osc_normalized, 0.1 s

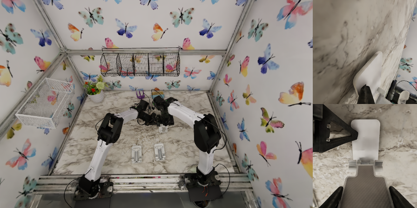R 324 -122 113, 11 0 -99, 1 -100 0, 63. L 395 -90 19, -16 -79 -59, -9 -58 81, 0. Camera -127 -23 875, 64 -6 -77, -9 -100 0

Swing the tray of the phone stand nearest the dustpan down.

[0.005, 0.000, -0.016, 0.000, 0.000, 0.000, 0.00, 0.000, 0.000, 0.000, 0.000, 0.000, 0.000, 1.00]
